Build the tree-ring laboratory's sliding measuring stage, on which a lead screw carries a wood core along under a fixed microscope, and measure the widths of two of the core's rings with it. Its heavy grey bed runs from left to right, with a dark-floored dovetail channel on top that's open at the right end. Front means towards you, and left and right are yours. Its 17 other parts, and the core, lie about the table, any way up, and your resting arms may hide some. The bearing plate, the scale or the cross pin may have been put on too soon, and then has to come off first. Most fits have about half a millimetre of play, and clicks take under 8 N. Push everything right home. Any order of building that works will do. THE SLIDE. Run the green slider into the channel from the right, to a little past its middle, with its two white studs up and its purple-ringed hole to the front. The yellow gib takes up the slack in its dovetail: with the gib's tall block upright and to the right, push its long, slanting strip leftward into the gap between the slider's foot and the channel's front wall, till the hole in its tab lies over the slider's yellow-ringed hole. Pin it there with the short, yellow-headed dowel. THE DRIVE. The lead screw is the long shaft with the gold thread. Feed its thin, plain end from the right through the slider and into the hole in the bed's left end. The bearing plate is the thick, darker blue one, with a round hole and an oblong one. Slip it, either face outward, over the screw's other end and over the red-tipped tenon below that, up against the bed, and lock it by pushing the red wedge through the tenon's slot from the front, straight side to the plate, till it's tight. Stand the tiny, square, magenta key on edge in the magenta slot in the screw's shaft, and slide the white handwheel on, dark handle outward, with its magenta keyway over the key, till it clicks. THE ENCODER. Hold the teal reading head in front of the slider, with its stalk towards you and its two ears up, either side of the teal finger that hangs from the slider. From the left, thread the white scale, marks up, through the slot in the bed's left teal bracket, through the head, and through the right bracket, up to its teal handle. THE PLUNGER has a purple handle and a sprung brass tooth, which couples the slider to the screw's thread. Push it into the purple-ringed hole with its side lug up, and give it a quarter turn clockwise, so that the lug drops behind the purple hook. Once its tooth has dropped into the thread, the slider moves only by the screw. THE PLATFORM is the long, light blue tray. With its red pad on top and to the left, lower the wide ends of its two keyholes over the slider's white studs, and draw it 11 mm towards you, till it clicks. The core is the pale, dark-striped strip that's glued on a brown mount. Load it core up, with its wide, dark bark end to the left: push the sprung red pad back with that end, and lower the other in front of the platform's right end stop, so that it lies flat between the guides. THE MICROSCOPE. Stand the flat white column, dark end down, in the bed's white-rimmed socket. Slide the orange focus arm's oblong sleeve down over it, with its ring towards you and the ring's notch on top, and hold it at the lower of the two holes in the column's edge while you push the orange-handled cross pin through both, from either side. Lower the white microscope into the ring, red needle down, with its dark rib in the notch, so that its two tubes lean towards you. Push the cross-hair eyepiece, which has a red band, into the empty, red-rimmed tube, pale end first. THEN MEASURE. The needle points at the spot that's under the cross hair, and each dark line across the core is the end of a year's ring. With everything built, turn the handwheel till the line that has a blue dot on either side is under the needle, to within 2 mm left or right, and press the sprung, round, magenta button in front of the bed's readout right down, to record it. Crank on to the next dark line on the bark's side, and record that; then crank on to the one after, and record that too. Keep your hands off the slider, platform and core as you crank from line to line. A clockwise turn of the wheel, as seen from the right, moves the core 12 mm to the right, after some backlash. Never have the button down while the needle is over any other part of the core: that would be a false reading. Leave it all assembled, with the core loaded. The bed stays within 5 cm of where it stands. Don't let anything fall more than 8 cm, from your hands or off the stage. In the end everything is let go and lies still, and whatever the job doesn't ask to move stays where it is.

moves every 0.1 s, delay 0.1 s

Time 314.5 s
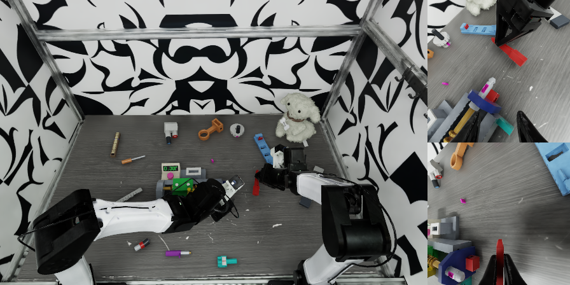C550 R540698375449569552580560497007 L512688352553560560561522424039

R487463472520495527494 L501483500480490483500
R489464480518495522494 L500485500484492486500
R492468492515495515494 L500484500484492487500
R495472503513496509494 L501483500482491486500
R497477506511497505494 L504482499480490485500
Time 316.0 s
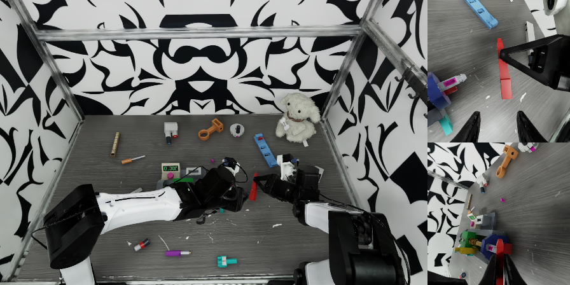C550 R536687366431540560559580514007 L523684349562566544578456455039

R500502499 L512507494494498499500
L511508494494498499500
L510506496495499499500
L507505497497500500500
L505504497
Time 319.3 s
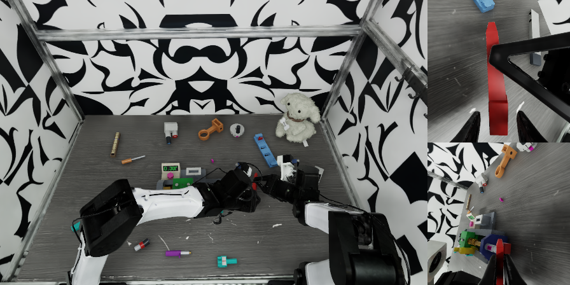C550 R536688366432541560559580513007 L534696350562569537578451461039

L500497505
L500498504
hold
hold
hold
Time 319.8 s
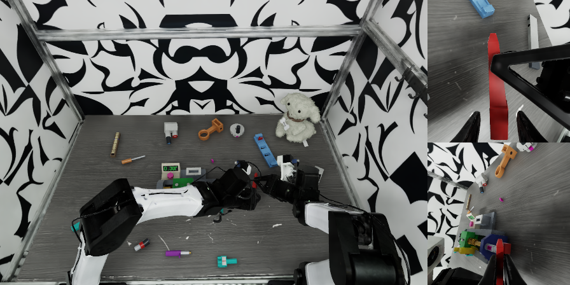C550 R536688366432541560559580513007 L534695352563567538577450461039

L500501500500500501468
L500501500500500501468
L500501500500500501484
L500501499500500501491
L500501499500500501491
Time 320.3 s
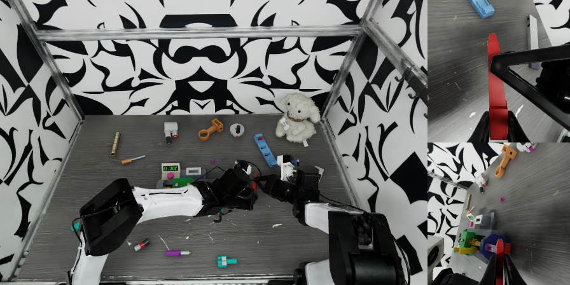C550 R536688366432541560559580513007 L534695352563567538577449461016

L500501499500500500491
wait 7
R500500500501499500515
R500500500501499500515
R500500500500499500513
hold
hold
hold
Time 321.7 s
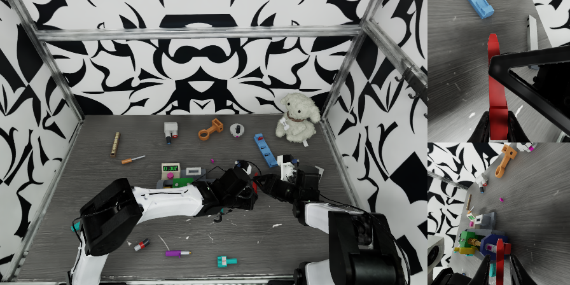C550 R536688366431541560559580513021 L535694352564567538577449461016

L499502499
L499502499
L498502499
L498502499
hold
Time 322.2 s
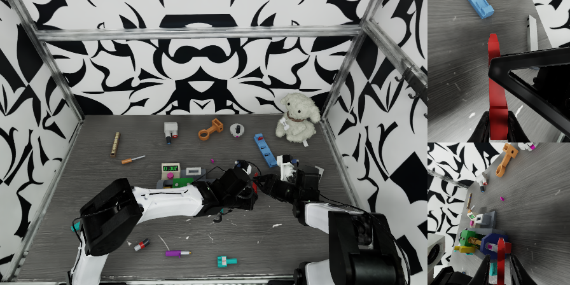C550 R536688366431541560559580514021 L534695352564567538577449461016

hold
R500499502
R500499502
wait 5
R505497496
R510495491
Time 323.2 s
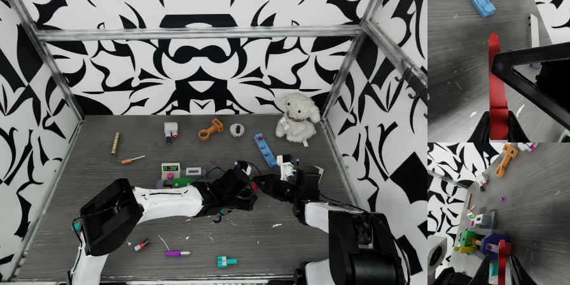C550 R536688366431541560559580514021 L534695352563568538577450461016

R516491486501500499500
R518488482503498498500
R517490483505495493500
R515494485506493488500
R513495488508490484500
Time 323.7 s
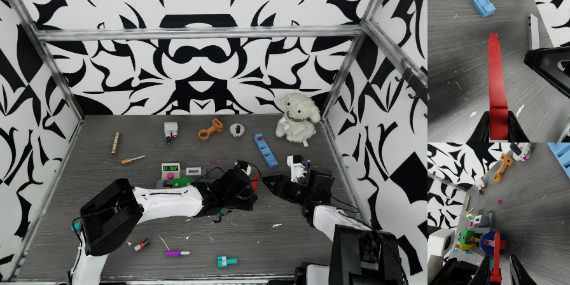C550 R544684363434541562562577515021 L534695352563568538577450461016

R513494489510489481500
R513494488511488480500 L514499504496497506490
R512494486511487479500 L528499508491494511490
R507496487508489485500 L528499509492493510490
R507495485508489485500 L518507502489491515490
